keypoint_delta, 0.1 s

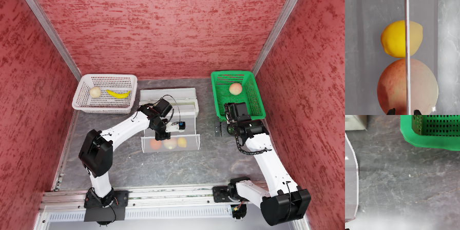R 259 766 389, -2 89 46, 100 -1 6, 90. L -19 841 385, 37 93 0, 4 -2 -100, 13. Camera 948, 0 85 52, 100 0 0

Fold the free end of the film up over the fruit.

R500500500500501500500500500 L500500500500501496498501505
